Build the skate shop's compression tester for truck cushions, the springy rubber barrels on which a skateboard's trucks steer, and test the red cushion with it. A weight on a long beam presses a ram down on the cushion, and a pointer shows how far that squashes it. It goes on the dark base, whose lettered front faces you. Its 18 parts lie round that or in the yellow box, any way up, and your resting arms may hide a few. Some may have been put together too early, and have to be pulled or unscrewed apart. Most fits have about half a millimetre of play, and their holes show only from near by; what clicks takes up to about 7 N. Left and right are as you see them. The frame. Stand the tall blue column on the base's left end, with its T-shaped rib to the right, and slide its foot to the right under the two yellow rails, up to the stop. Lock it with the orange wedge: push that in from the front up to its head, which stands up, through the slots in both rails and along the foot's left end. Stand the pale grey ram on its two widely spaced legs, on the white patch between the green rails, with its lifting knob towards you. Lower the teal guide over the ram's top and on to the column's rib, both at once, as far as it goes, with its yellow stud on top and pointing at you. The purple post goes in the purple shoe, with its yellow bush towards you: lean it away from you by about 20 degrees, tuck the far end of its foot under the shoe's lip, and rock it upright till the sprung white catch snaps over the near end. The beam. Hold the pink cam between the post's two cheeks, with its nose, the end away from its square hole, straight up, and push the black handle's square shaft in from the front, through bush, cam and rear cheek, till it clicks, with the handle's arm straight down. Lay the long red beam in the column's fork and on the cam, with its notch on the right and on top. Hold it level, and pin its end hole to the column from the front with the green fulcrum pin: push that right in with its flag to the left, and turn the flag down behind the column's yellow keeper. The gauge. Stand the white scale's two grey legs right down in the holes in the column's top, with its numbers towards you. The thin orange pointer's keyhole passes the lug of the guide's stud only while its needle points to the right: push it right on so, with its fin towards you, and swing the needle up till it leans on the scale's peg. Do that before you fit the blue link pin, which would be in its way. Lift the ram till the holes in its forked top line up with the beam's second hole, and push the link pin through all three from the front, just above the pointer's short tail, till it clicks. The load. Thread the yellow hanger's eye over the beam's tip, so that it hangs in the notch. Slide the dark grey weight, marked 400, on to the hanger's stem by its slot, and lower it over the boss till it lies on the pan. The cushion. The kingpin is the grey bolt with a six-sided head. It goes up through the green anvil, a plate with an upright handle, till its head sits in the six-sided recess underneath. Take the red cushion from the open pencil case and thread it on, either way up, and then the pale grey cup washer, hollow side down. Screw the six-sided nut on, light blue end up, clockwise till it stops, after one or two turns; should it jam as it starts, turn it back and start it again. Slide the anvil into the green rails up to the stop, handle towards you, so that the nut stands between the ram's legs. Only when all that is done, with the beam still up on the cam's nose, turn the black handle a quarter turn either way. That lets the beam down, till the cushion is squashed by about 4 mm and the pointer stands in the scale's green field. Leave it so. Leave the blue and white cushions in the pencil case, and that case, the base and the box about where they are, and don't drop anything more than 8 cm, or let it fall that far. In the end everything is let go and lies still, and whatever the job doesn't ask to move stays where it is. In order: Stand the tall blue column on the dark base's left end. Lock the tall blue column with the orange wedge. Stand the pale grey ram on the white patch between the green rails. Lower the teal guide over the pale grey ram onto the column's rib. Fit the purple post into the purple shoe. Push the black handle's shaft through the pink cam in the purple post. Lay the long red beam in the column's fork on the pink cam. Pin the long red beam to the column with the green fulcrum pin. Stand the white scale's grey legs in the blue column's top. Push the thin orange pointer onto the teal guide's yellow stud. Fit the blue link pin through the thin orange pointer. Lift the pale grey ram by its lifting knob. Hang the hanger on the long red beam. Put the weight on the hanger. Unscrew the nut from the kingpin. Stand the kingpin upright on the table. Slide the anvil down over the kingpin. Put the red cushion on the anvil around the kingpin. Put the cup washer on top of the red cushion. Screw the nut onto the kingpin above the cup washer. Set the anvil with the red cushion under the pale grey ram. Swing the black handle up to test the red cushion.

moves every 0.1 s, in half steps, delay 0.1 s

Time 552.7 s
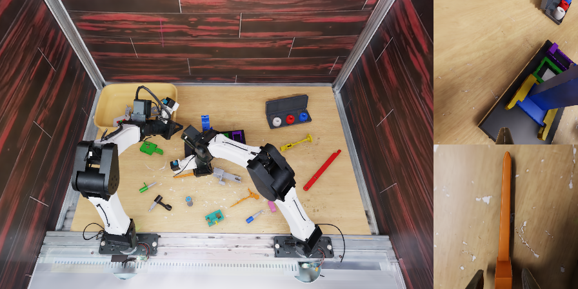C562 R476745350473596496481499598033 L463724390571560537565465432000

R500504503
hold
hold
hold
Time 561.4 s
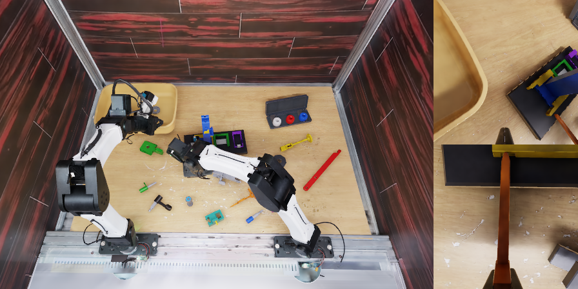C562 R479738348497597526600501507011 L445712389556567549581470449000

R501526501
R501526501
R501524501
R501516499
R500506500
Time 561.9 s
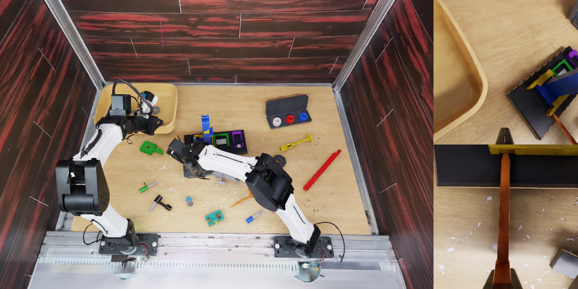C562 R479740349499597525600499507011 L445712389556567549581470449000

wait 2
R500502500
R501502501
R500502503
R501504504
R501504504
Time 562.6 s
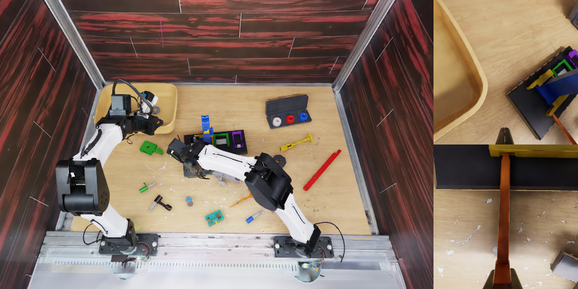C562 R479741349499597525600499507011 L445712389556567549581470449000

R503504503
R501504501
R501504499
R501504499
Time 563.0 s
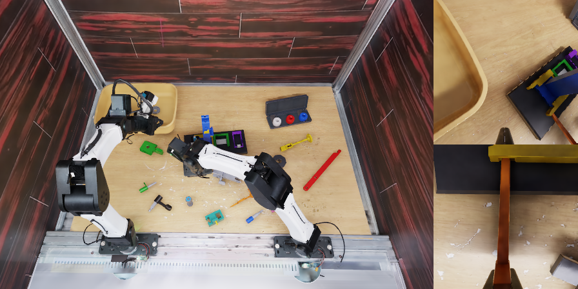C562 R479741350499597525600500507011 L445712389556567549581470449000

R503504497
R501504499
R502504496
R502504496
R500504497
R500504497
R503504497
R503504497
R500504497
R501504499
R501504499
R500504497
R501504499
R501502499
hold
R501504499
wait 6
R503502506501500499507
R504502510
R502502511
R502500517
R502496523
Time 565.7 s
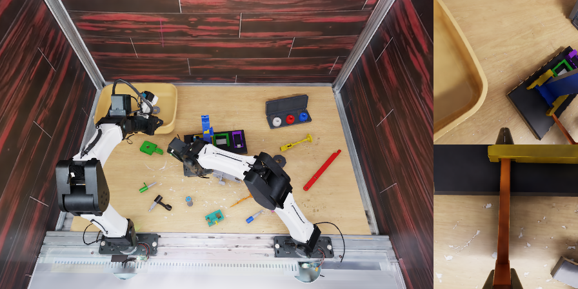C562 R479741350499597525600499507012 L445712389556567549581470449000

R502496523
R502496526
R502496531
R502496531
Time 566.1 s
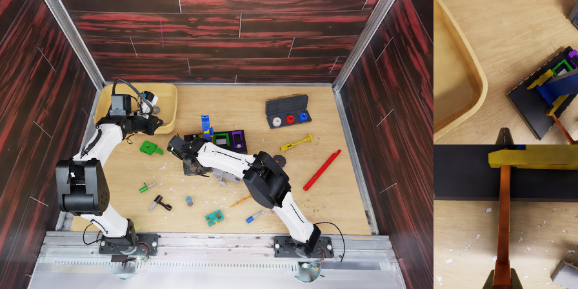C562 R479742351499597523600499508012 L445712389556567549581470449000

R501496534507502502500
R500496535507502502500
R500496535507502502500
R501496540507502502500
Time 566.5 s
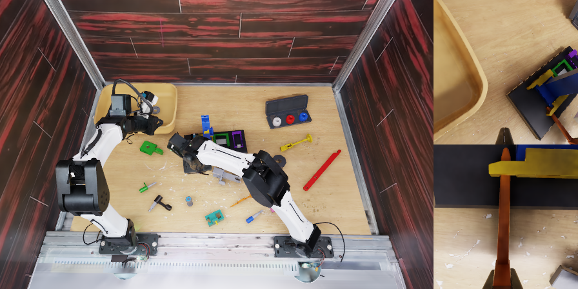C562 R479741353499597523600499508012 L445712389556567549581470449000

R503496538506502500500
R501496537506502500500
R503496538507502499500
R501496537508500500500
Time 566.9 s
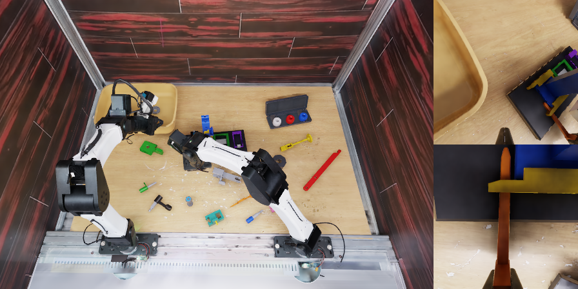C562 R478741356499598522600499508012 L445712389556567549581470449000

R503496536508500500500
R501496537508502500500
R500496541508502500500
R500496541508502500500
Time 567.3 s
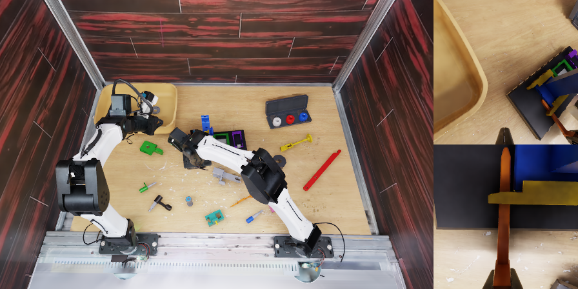C562 R478741358499598522600499508012 L445712389556567549580470449000

R500496541508502500500
R500496541508502500500
R501496540508502500500
R501496540508500500500
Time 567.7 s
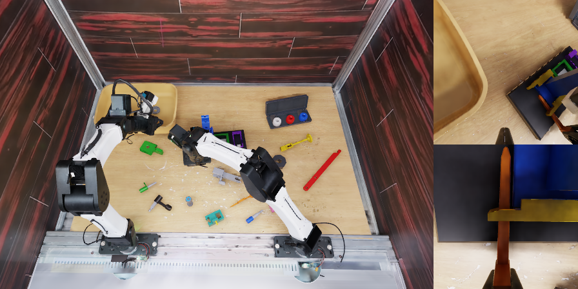C562 R478741361500598522600499508012 L445712389556567549580470449000

R500496538508500500500
R500496538508500500500
R500496538508502500500
R500496538508502500500
